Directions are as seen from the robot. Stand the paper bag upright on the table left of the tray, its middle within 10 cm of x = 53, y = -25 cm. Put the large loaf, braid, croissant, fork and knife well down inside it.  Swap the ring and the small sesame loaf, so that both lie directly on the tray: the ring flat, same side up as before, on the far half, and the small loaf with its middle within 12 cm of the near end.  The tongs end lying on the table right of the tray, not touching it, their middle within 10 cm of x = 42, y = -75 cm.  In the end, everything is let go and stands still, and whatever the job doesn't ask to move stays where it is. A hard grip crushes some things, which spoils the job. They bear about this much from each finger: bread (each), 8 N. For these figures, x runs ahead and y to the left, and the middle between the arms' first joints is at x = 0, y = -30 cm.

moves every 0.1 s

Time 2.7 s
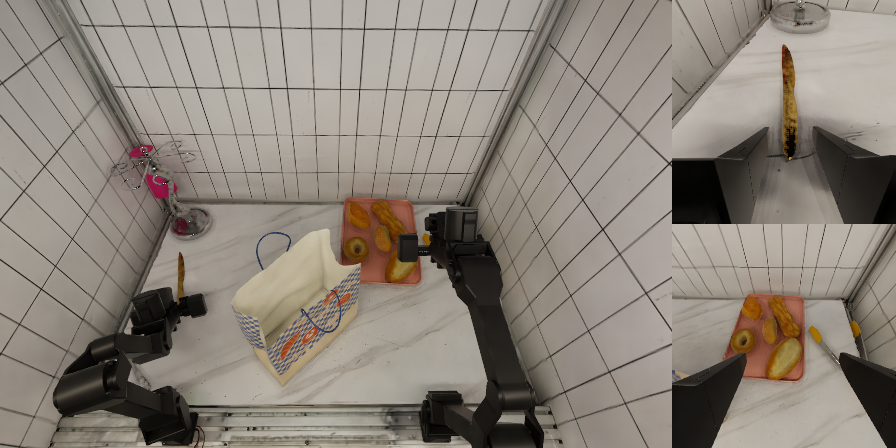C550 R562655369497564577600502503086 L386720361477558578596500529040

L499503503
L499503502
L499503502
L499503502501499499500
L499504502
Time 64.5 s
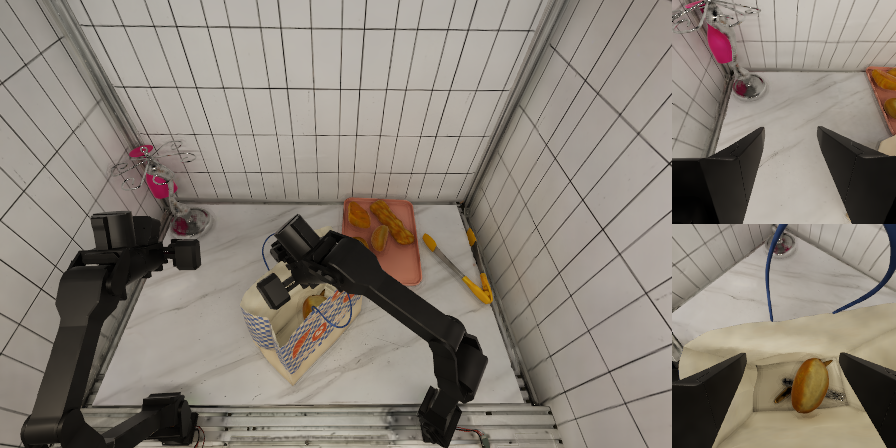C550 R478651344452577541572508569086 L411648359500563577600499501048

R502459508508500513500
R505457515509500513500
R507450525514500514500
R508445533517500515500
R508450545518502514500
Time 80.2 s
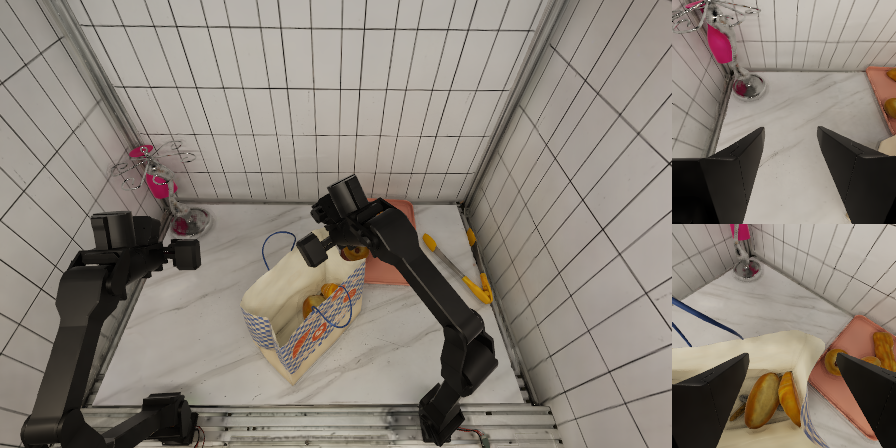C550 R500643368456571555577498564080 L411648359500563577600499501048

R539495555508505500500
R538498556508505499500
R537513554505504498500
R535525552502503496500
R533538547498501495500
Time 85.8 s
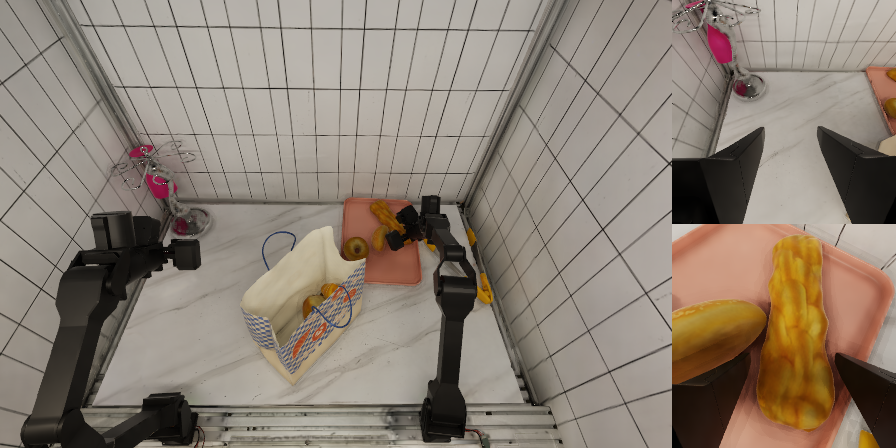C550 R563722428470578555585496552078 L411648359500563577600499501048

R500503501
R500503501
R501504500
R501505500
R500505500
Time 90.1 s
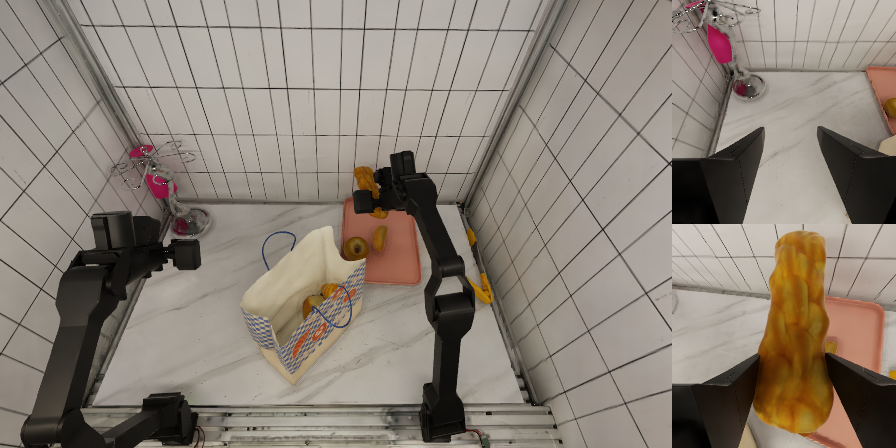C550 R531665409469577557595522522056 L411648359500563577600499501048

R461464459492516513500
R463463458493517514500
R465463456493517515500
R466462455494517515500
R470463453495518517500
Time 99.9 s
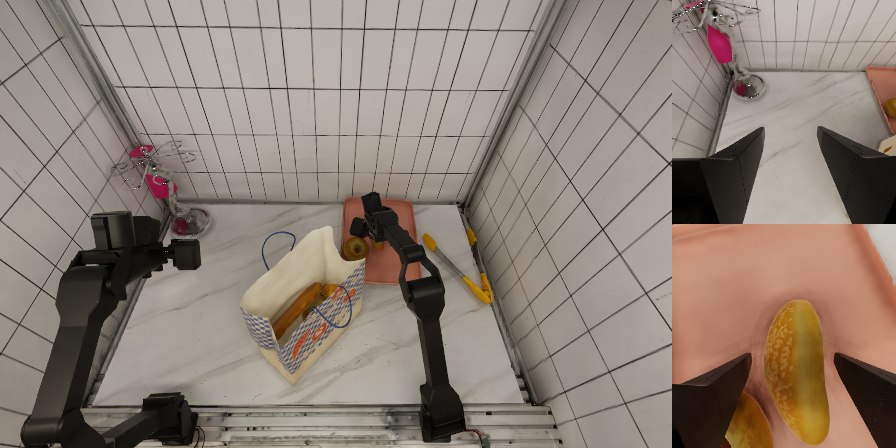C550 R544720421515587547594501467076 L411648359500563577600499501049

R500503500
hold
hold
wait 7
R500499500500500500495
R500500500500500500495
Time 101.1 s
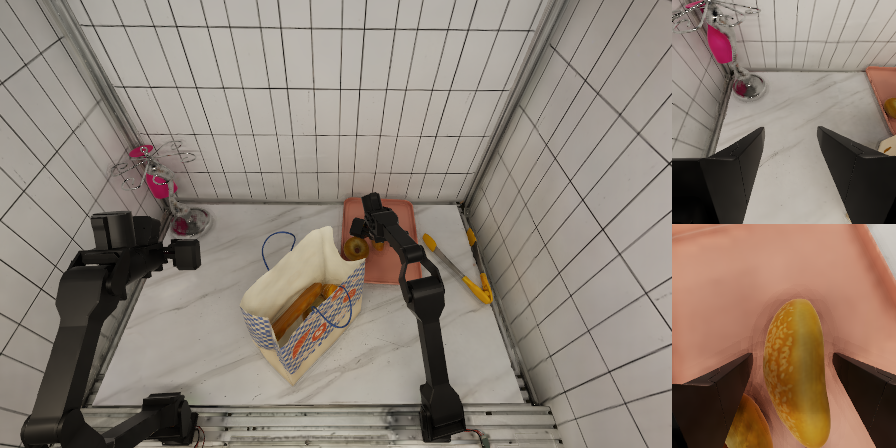C550 R544720421516587547594501467071 L411648359500563577600499501049

R500500500500500500495
R500499500500500500495
R500500500500500500495
R500499500500500500495
R500500500500500500495
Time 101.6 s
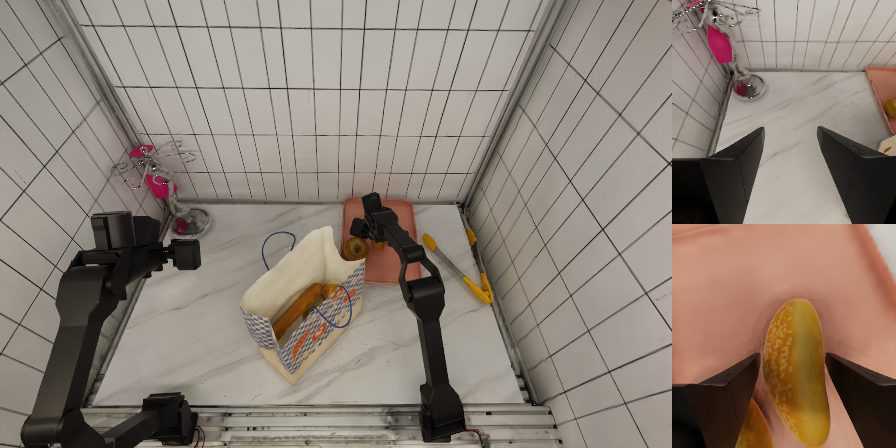C550 R544720421516587547594501467057 L411648359500563577600499501049

R500500500500500500495
R500501500500500500495
R500500500500500500495
R500500500500500500495
R500500500500500500495
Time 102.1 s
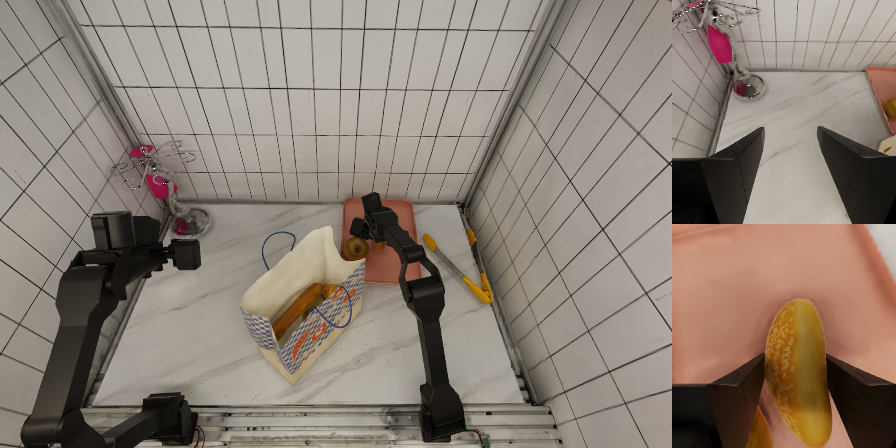C550 R544720421515587547594501467046 L411648359500563577600499501049

R500500500500500500495
hold
R500500500500500500495
R500500500500500500495
hold
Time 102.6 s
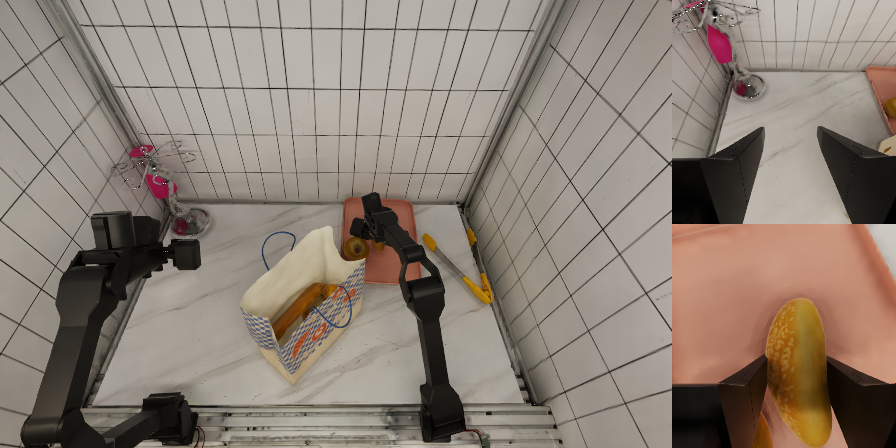C550 R544720421515587547594501467041 L411648359500563577600499501049

hold
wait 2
R500500500500500500495
R500500500500500500508
hold
hold
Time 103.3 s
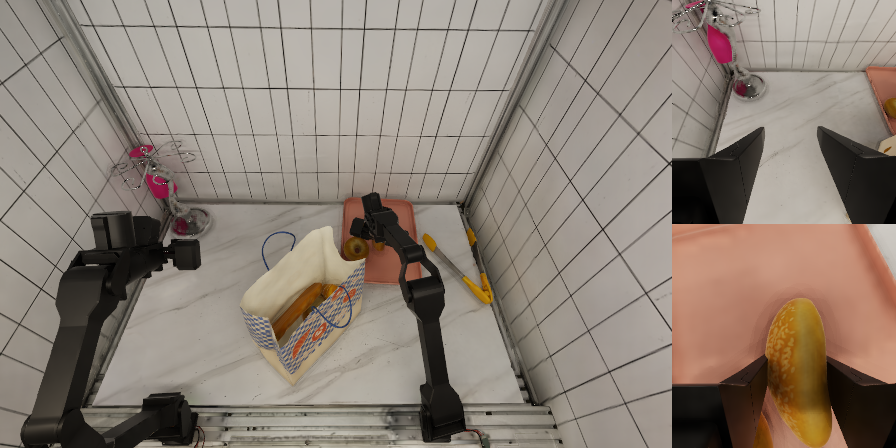C550 R544720421515587547594501467041 L411648359500563577600499501049

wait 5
R500491500
R500483500
R505481497501502500500
R510483494502504500500
R511492486500506500500
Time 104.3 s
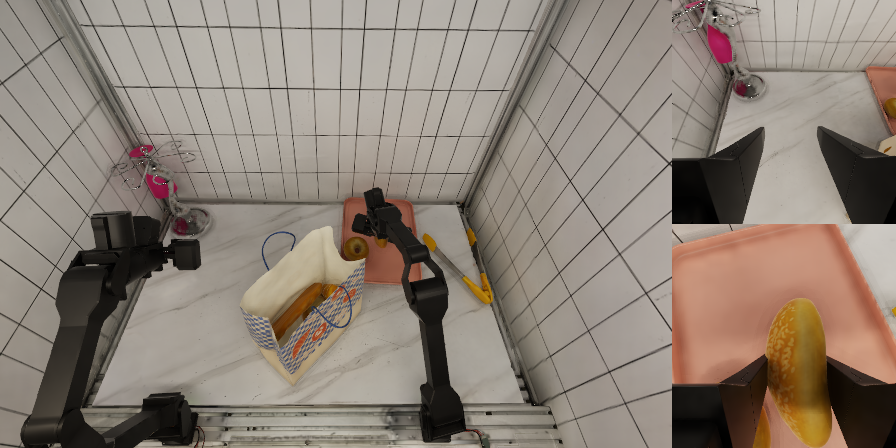C550 R546713419517586548593501464041 L411648359500563577600499501049

R511498482498508500500
R508502479498508500500
R507503478498509500500
R507502478499509500500
R508502479500509500500
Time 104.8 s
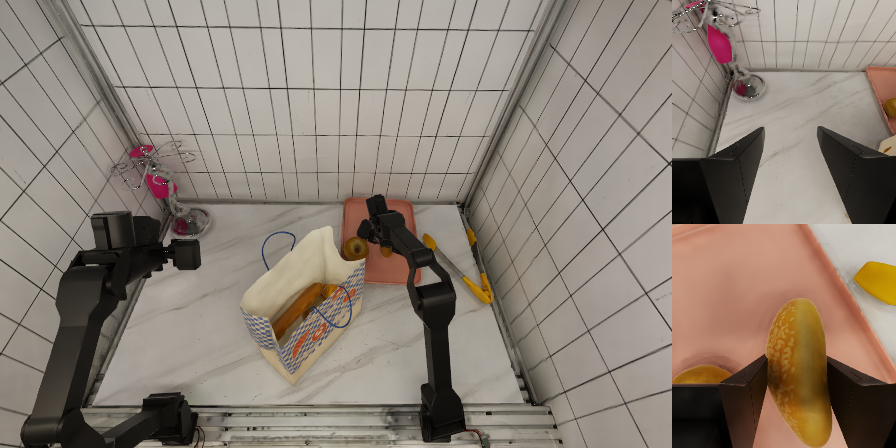C550 R550714409524587542587500450041 L411648359500563577600499501049

R509501479501509500500
R509501479501509501500
R509500479501509501500
R508500479501508500500
R506506483500506499500
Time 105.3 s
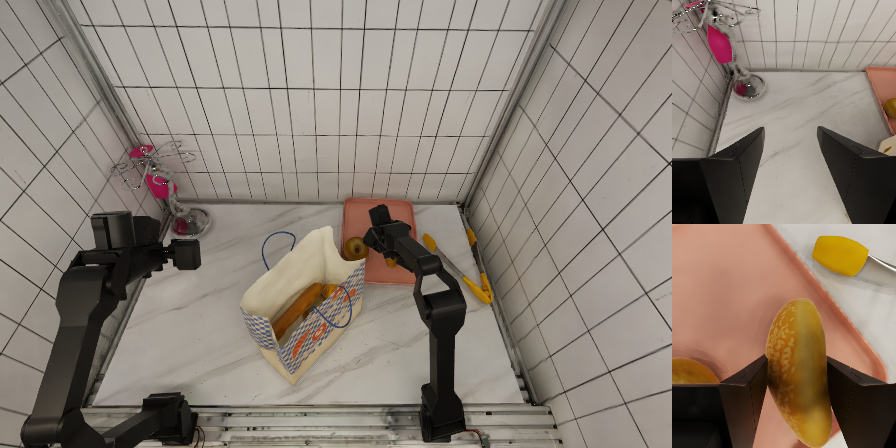C550 R554714399529587540579501439041 L411648359500563577600499501049

R504511488500503500500
R502514494
R501515499
R500509500
R500503500
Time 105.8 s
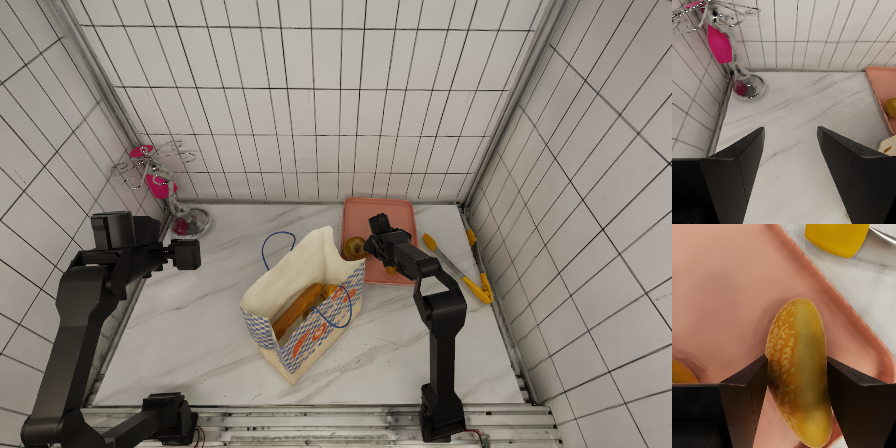C550 R555720396530587539578501437041 L411648359500563577600499501049

hold
hold
R500499500500500500530
R500500500500500500530
R500499500500500500518
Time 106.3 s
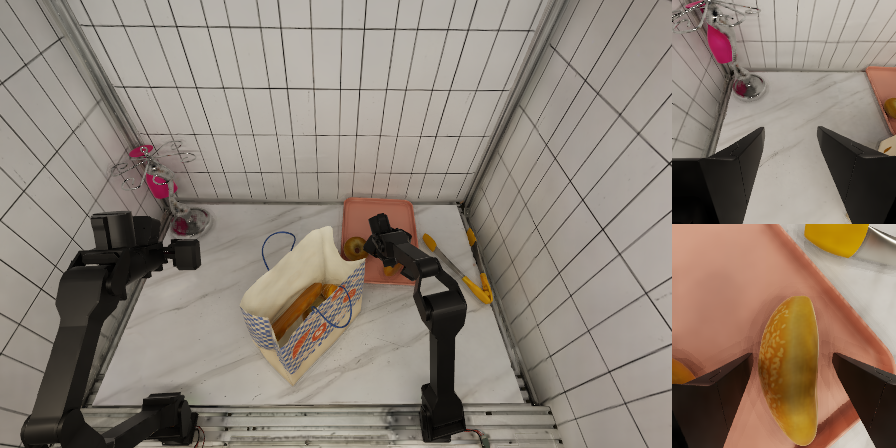C550 R555720396530587539578501437073 L411648359500563577600499501049

hold
hold
hold
R499491498
R498483496
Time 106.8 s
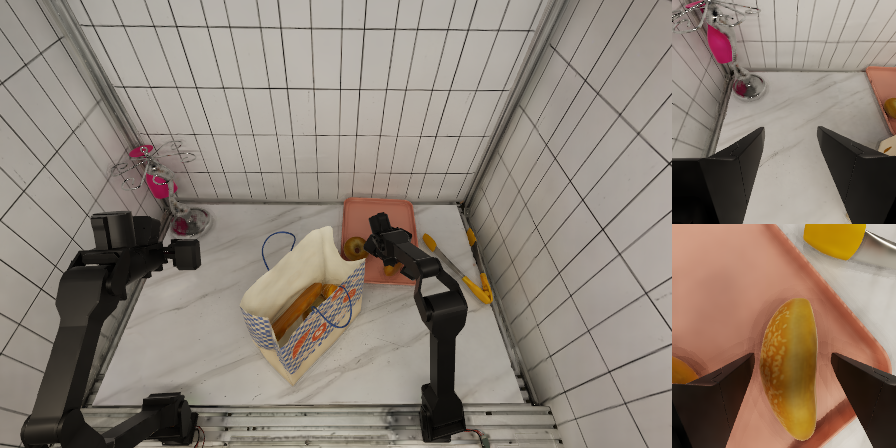C550 R555719396530587539578501437071 L411648359500563577600499501049

R496472496501499500500
R494466497502499500500
R489469512507488498495
R483475527513476497495
R475492531510467496495
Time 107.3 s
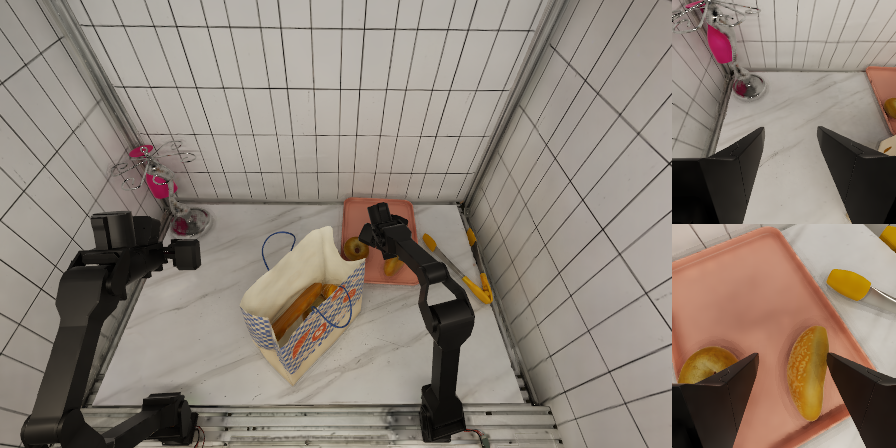C550 R549704402522581555590505456064 L411648359500563577600499501049

R469503528506464496495
R467509521503464496495
R467510517503464496500
R471506510503468497496
R475503504502472497495
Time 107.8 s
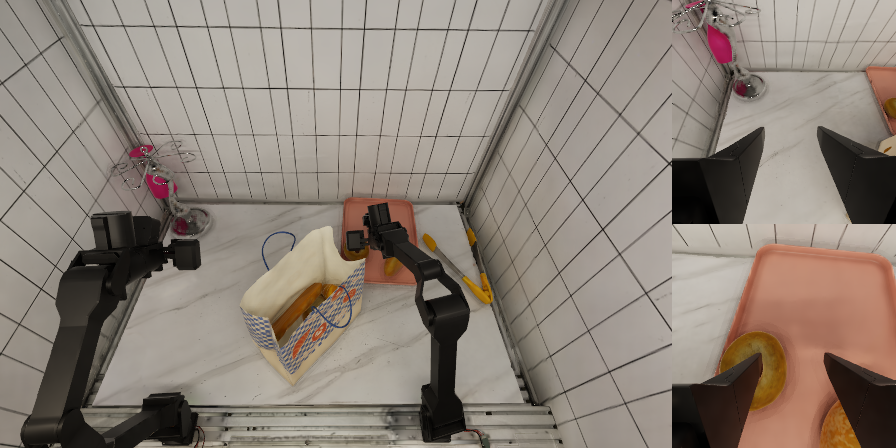C550 R534707410489577563599502514055 L411648359500563577600499501049

R483509495499479498500
R488516490497484498500
R495513493497492499500
R498505498
hold
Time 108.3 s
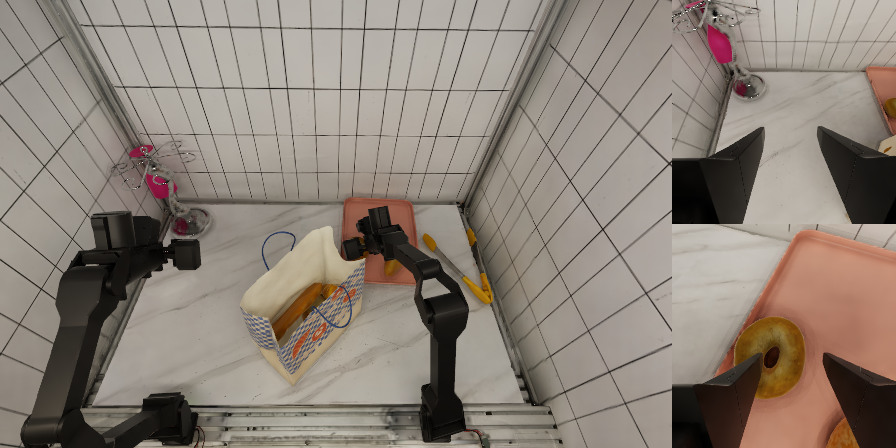C550 R530711408479579558595501533055 L411648359500563577600499501049

hold
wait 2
R501502499
R502503499
R503504499
R502503499
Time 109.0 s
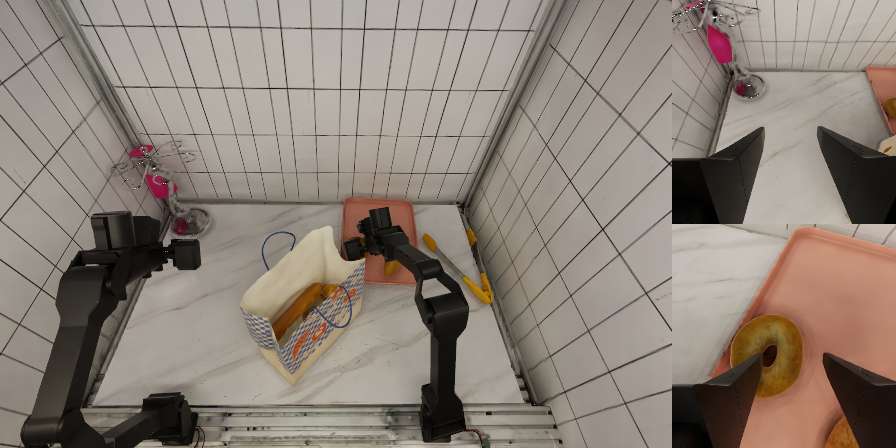C550 R531712408480579558595501532055 L411648359500563577600499501049

R502504499
R502504498
R502505498
R502504499
R502503499
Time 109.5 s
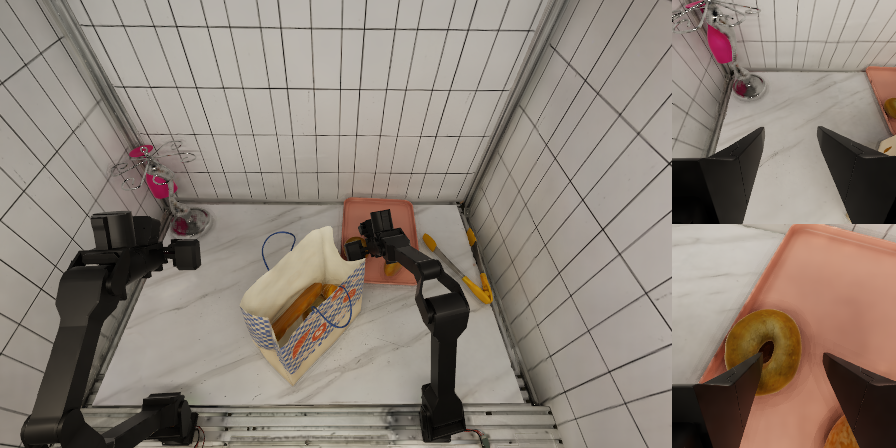C550 R532714407480579558595501532055 L411648359500563577600499501049

R502504499500501500500
R501504499
R502503499
R501504500
R499505502
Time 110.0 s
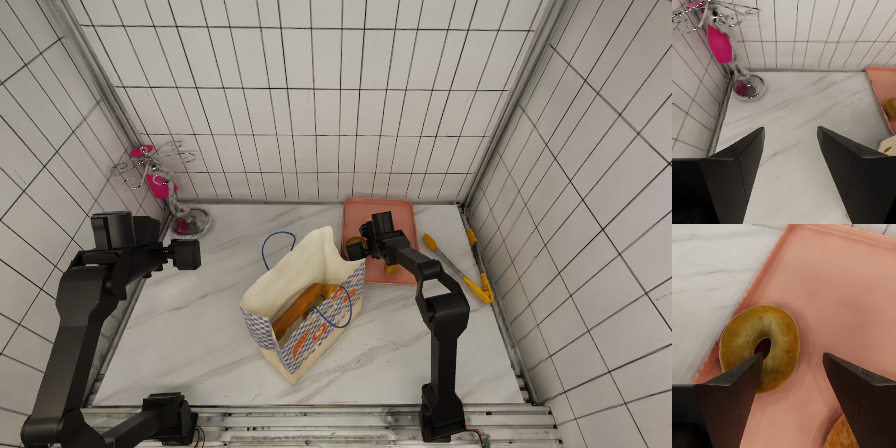C550 R532716407480579558595501531055 L411648359500563577600499501049

R499504502
R499503502
R499503502
R499503502
R499503502
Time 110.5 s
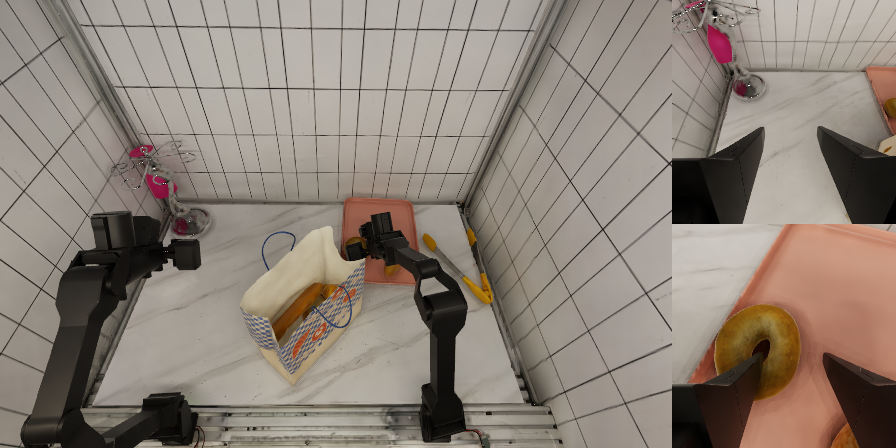C550 R532718408480579558595501531055 L411648359500563577600499501049

R499503503
R499503503
R499503502
R499503502
R498503502
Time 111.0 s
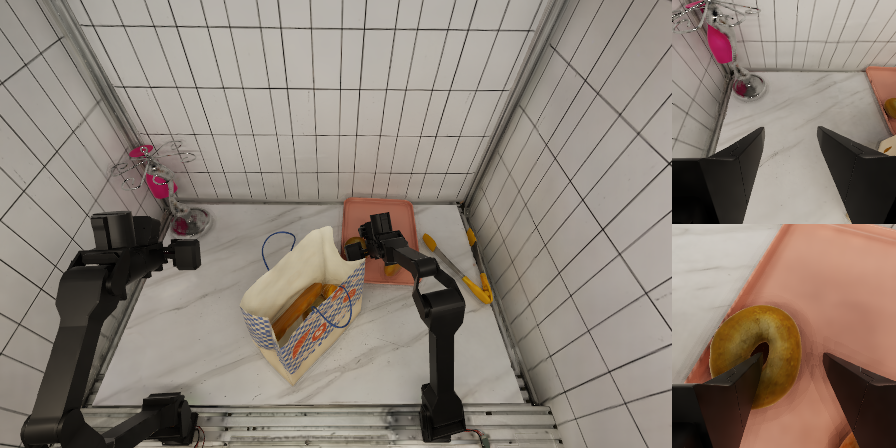C550 R532719409480579558595501531055 L411648359500563577600499501049

R498504502
R499504502
R500503502
R500503502
R499503502
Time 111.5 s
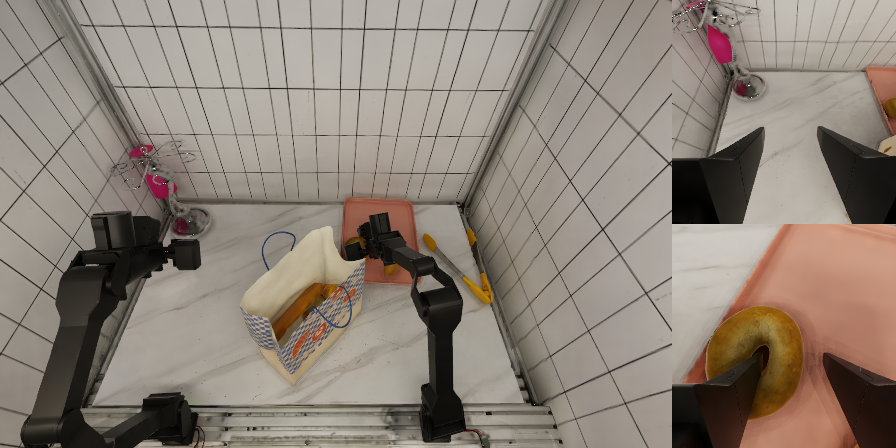C550 R531721410480579558595501532055 L411648359500563577600499501049

R499504502
R498505502
R498503502
hold
hold
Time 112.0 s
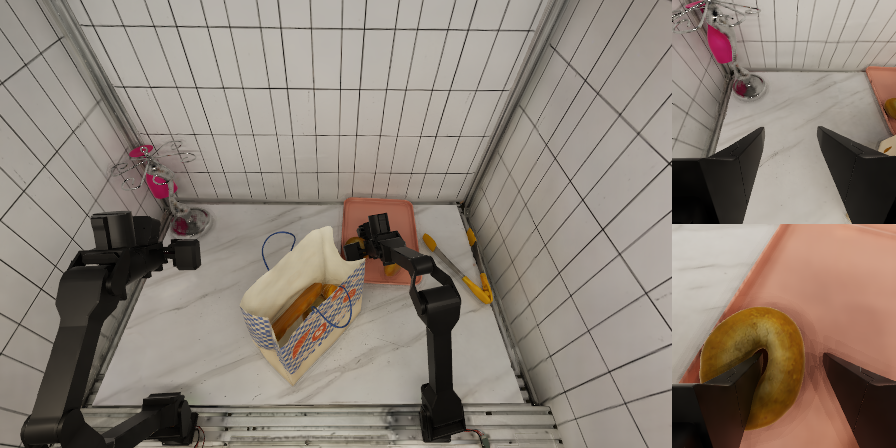C550 R531722411480579558595501531055 L411648359500563577600499501049

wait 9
R500500500500500500495
R500500500500500500495
R500500500500500500495
R501500500500500500495
R500500500500500500495
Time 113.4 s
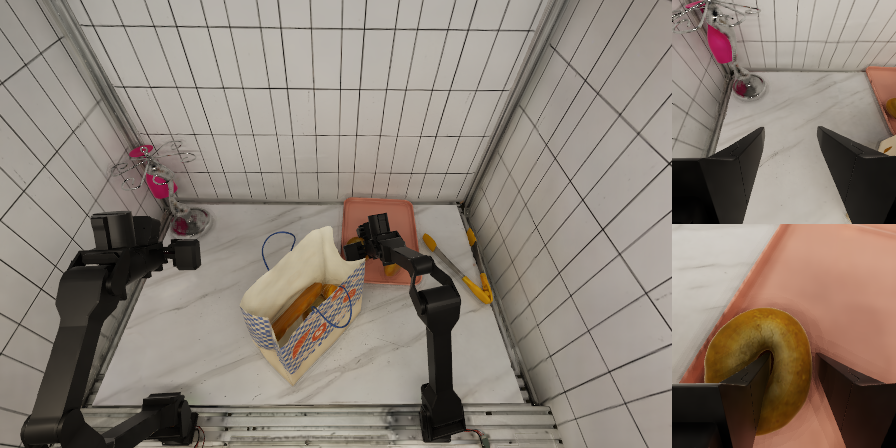C550 R531722411480579558595501531042 L411648359500563577600499501049

R500501500500500500495
R500500500500500500495
R500500500500500500495
R500500500500500500495
R501500500500500500495
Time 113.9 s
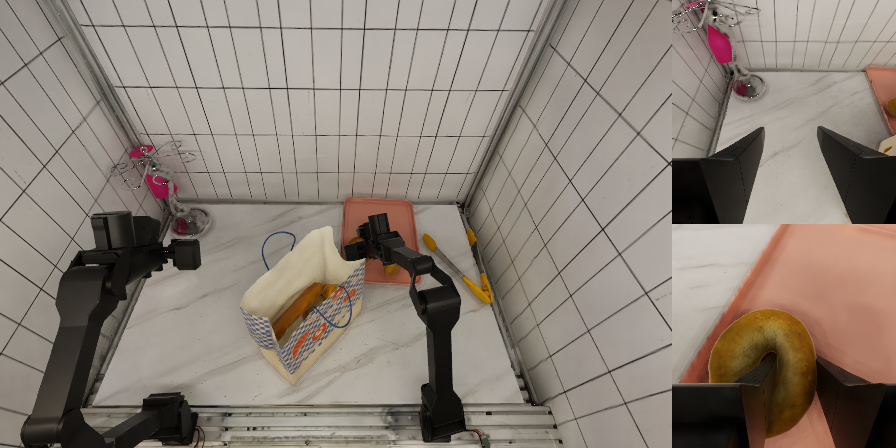C550 R531722411480579558595501531029 L411648359500563577600499501049

R500500500500500500496
R500500500500500500495
R500500500500500500495
hold
hold
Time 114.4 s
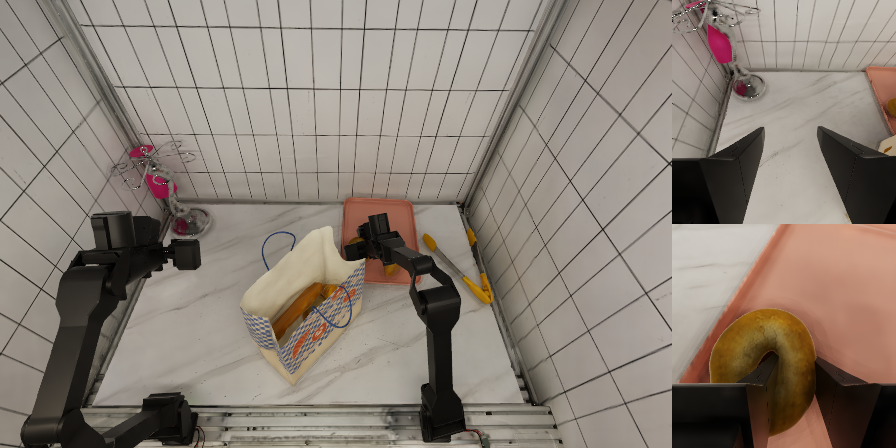C550 R531722411480579558595501531025 L411648359500563577600499501049

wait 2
R500500500500500500495
R500500500500500500495
R500500500500500500495
R500500500500500500495
R500501500500500500495
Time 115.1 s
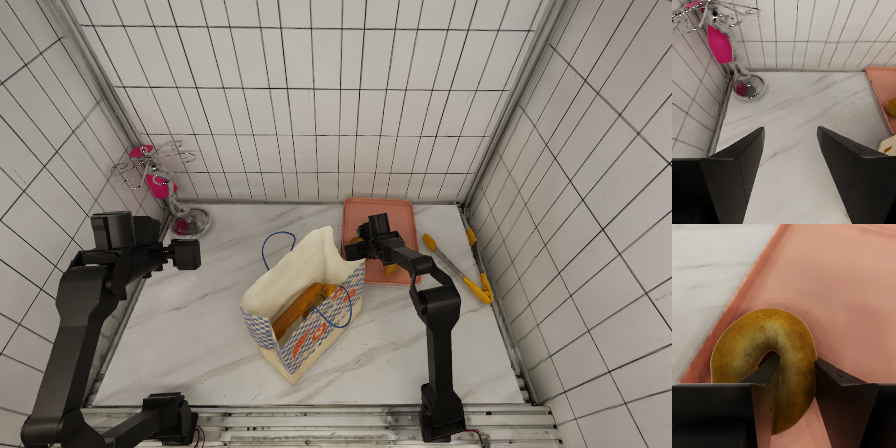C550 R531722411480579558595501531022 L411648359500563577600499501049

R500500500500500500508
hold
hold
hold
R500492500
R500484500
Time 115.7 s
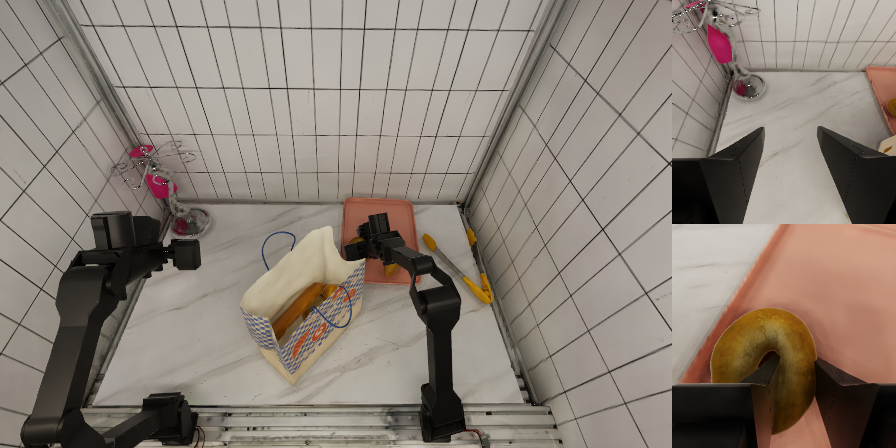C550 R531721411480579558595501531022 L411648359500563577600499501049

R501481505501501500500
R502482511503501501500
R504486516503501501500
R507489518502502501500
R510494518501503500500
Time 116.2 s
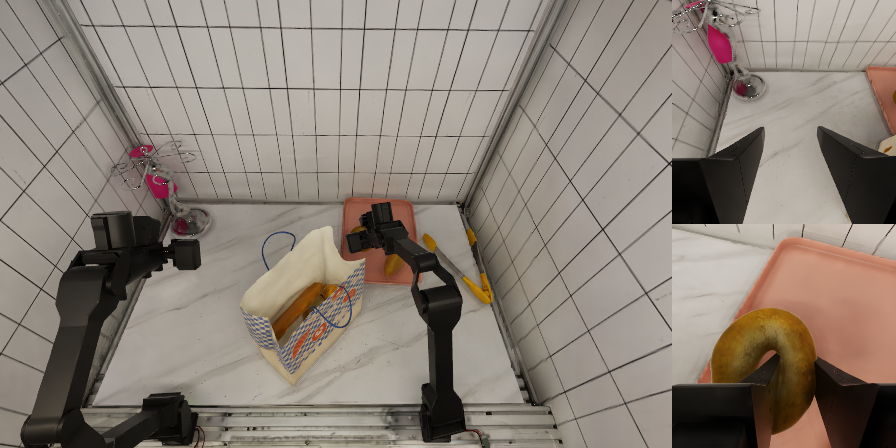C550 R533714418481577561596500529022 L411648359500563577600499501049

R511497517
R513501517499503500500
R514502516499503500500
R515502515499503500500
R515502515499503500500
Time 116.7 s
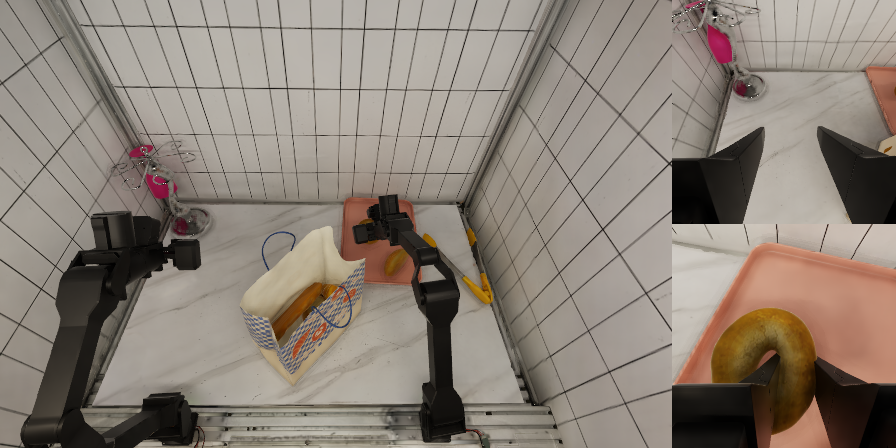C550 R540715426485578561597501523022 L411648359500563577600499501049

R515500516
R515500516499502500500
R515499516
R515498515501502500500
R515497515
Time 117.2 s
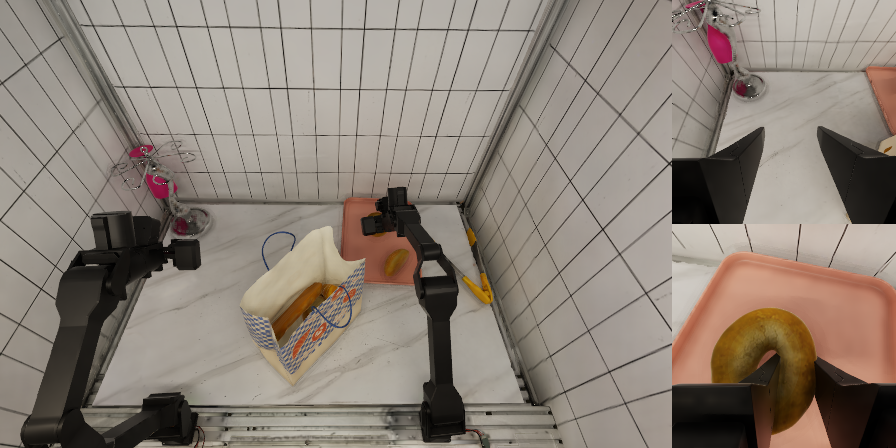C550 R547715433487578561598501520022 L411648359500563577600499501049

R514496516501502500500
R514497515
R514500513
R511507509499501499500
R508513505
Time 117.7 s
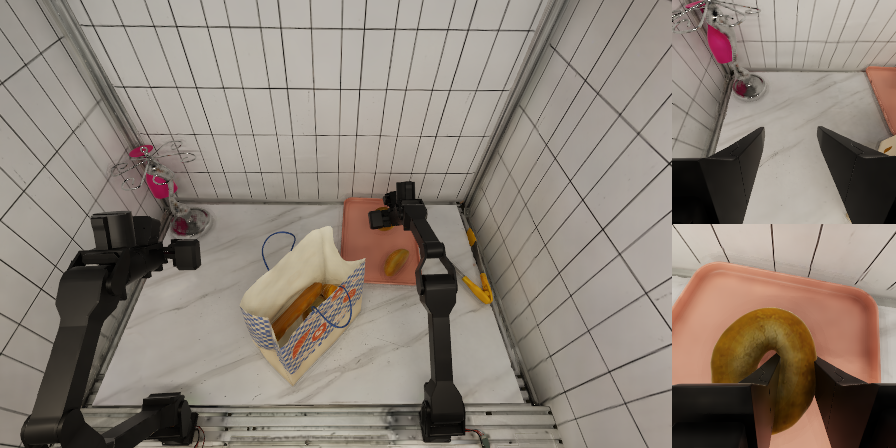C550 R554716439488578561598501518022 L411648359500563577600499501049

R504516502
R501516501
R500509501
R500502500
hold
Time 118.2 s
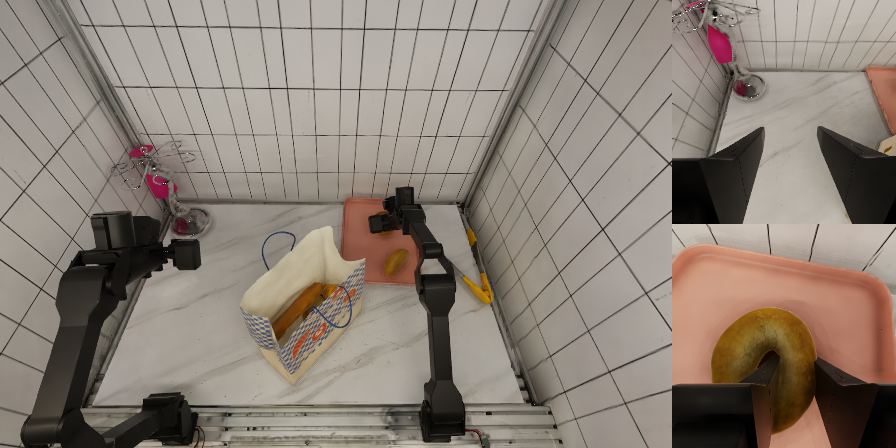C550 R555722440489579561598500517022 L411648359500563577600499501049

hold
hold
hold
R500499500500500500517
R500499500500500500517
R500499500500500500511
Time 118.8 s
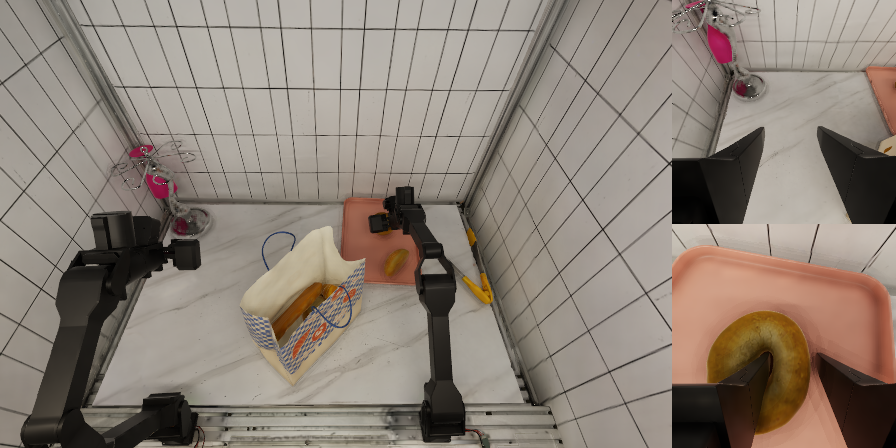C550 R555721440489579561598500518040 L411648359500563577600499501049

hold
R500498499
R500496497
R501494495500500500506
R501493493499500500506
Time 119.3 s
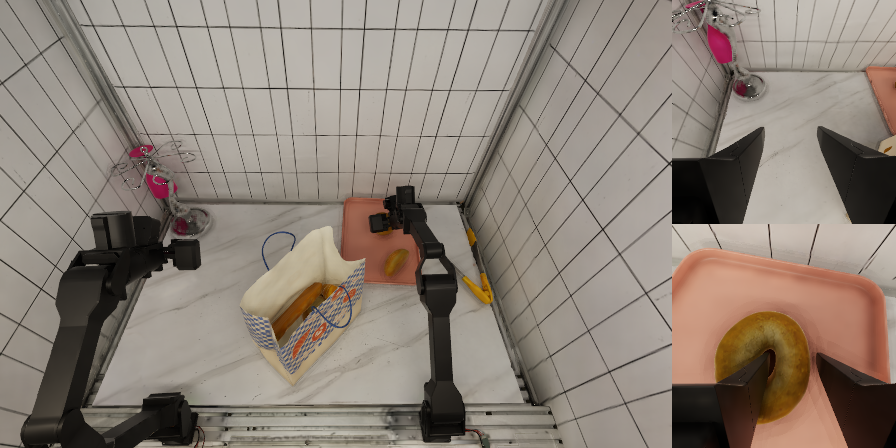C550 R555719438489579561598500518045 L411648359500563577600499501049

R501492493499500500507
R501491493
R502490492500500500508
R501489491500500500505
R502484491
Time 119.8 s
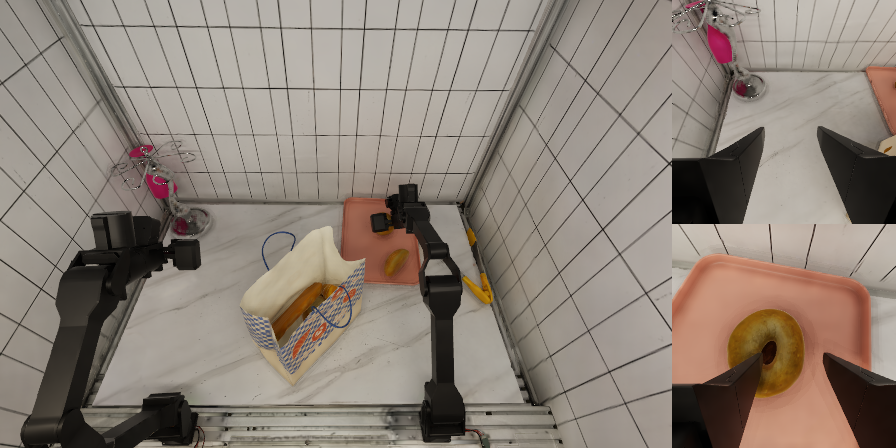C550 R555714435489579560598500518056 L411648359500563577600499501049

R501481491
R519483488499500498500
R535488485497500497500
R551499476494497494495
R557504469492494492495
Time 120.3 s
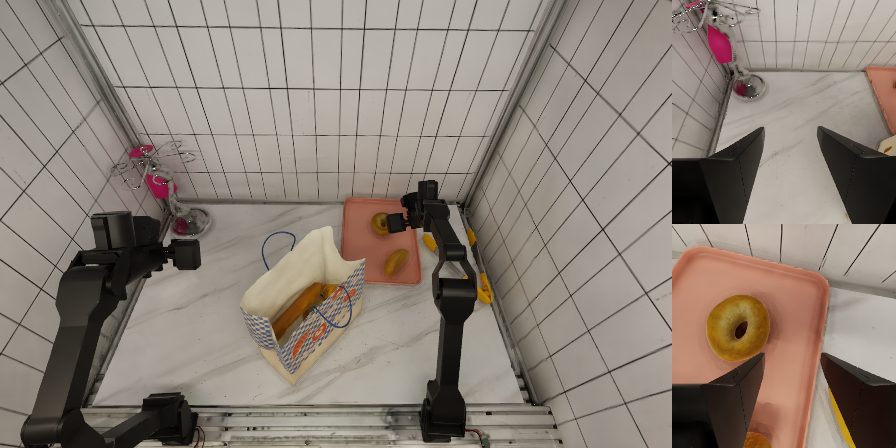C550 R571708427492582556598496520049 L411648359500563577600499501049

R554508459490489493495
R551508452488486495500
R545505446491482497500
R540502443494479499500
R534501447497483502500
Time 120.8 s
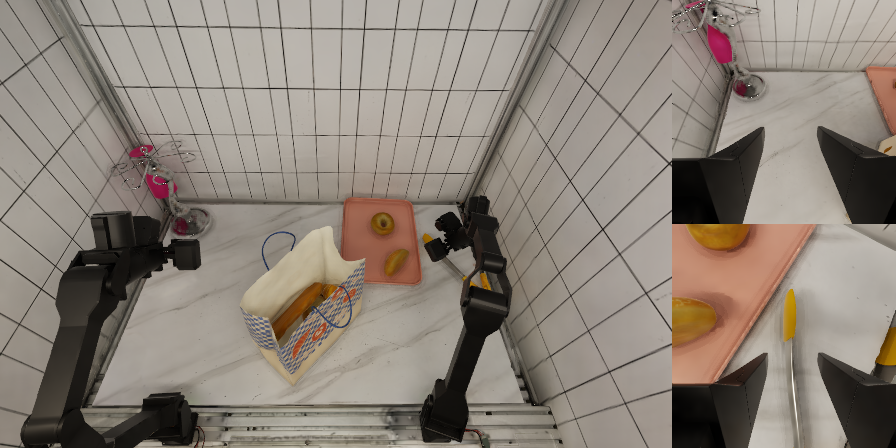C550 R593710404485590542589494545046 L411648359500563577600499501049

R530499453499488503500
R522504464499495503500
R516507473498499503500
R507506486
R502502496
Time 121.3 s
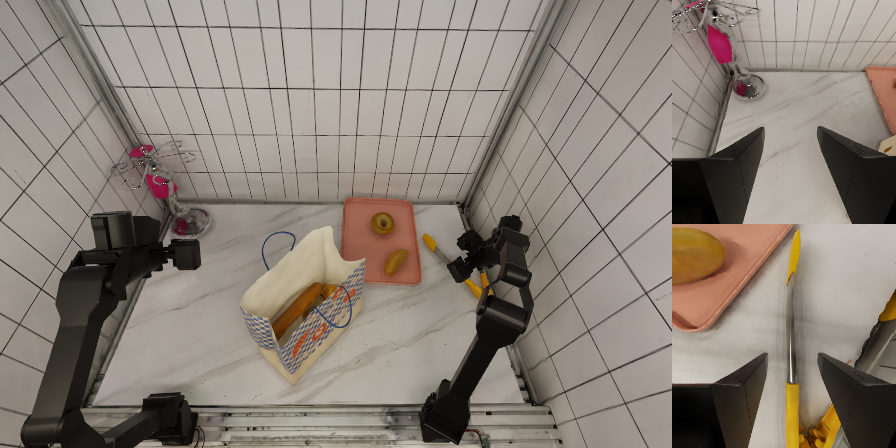C550 R603711388476590537585500553046 L411648359500563577600499501049

hold
hold
hold
hold
R500504499
R501509499500501500500
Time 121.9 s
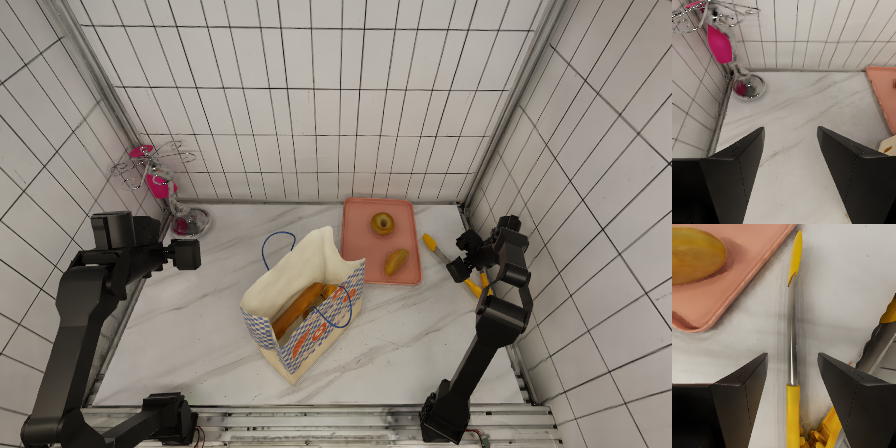C550 R603712388476590538584500554046 L411648359500563577600499501049

R502512498
R503514497500502500500
R502515499
R499515502
R499513503
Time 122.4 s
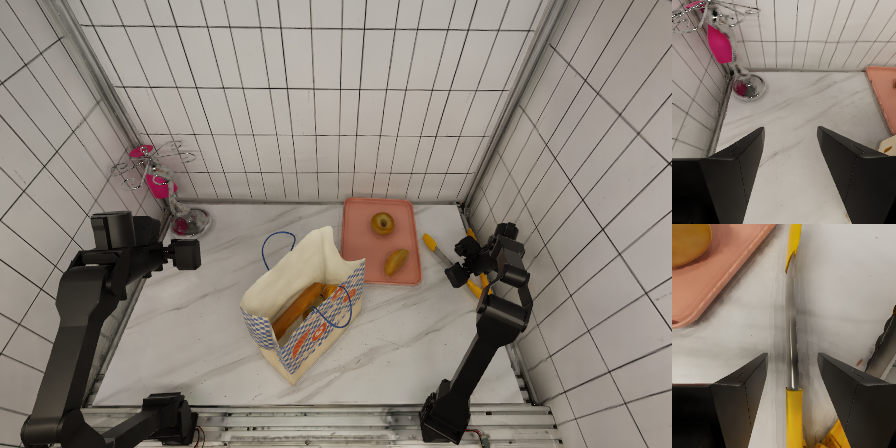C550 R604718388477590538585499552046 L411648359500563577600499501049

R499513503
R499510502
R499508501
R499505501
R500503500
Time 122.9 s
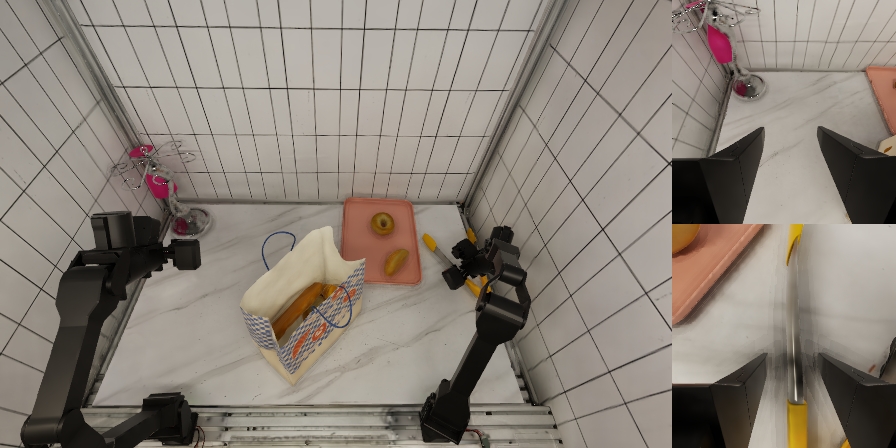C550 R603722388477590538585499552046 L411648359500563577600499501049

hold
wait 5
R499500500500500500494
R500499501501500500494
R500500500500500500488
R500499500500500500488
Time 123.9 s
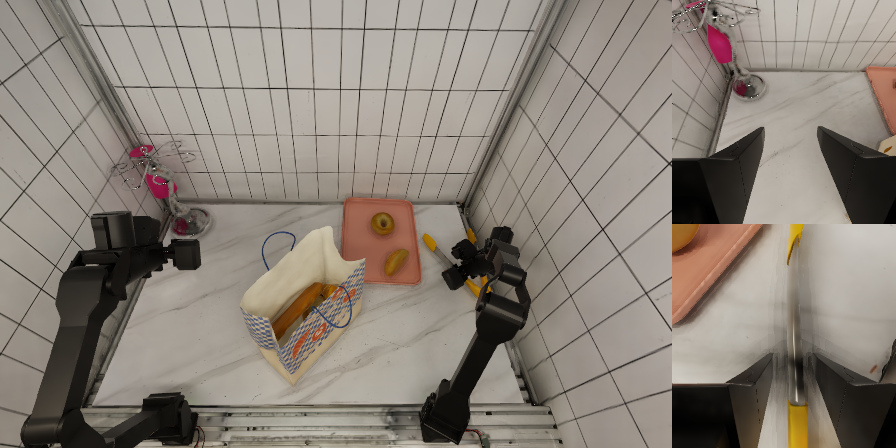C550 R603723388477590538585499552027 L411648359500563577600499501049

R500499501500500500488
R501500500500500500489
R499500500500500500488
R500500500500500500493
R500500500500500500494
